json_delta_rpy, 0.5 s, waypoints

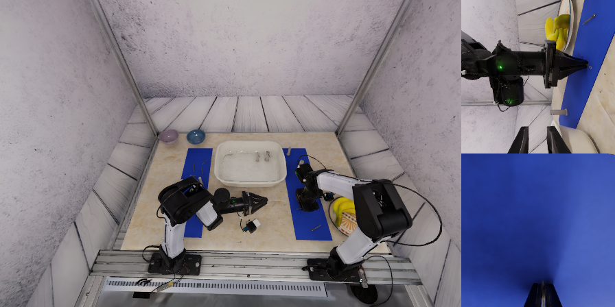R 251 -232 15, 0 0 -100, -99 -16 0, 2. L 220 -45 126, 18 -98 -2, -2 2 -100, 15. Camera -157 50 862, 65 6 -76, 4 -100 -4

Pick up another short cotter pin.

{"right": {"position": {"x": -4.9, "y": 19.4, "z": 66.0}, "rotation": {"roll": 0.1, "pitch": 0.3, "yaw": -0.1}, "grip": 0.00}, "left": {"position": {"x": 0.0, "y": 0.0, "z": -0.1}, "grip": 0.16}}
